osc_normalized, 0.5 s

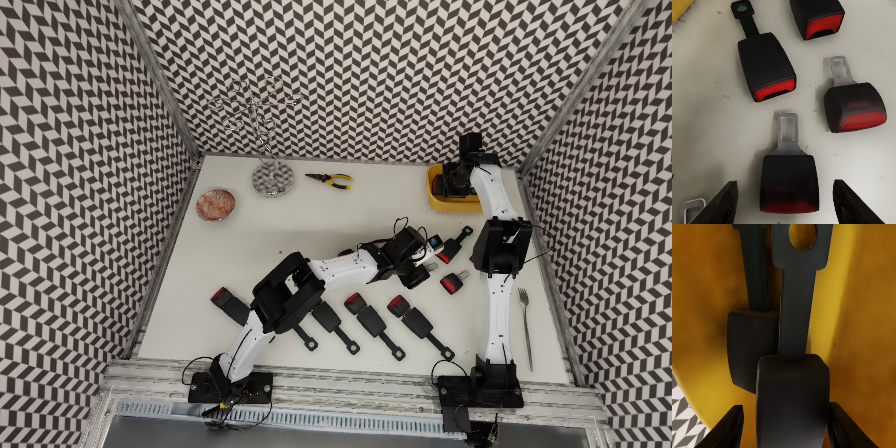R 596 -298 59, 41 8 -91, -91 -3 -42, 60. L 312 -180 55, 29 -62 -73, -91 -43 0, 64. Camera -117 49 971, 53 0 -85, 1 -100 0

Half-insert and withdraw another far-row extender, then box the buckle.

[-0.020, 0.000, 0.358, -0.005, -0.126, 0.005, -0.24, 0.000, 0.000, 0.000, 0.000, 0.000, 0.000, -0.34]
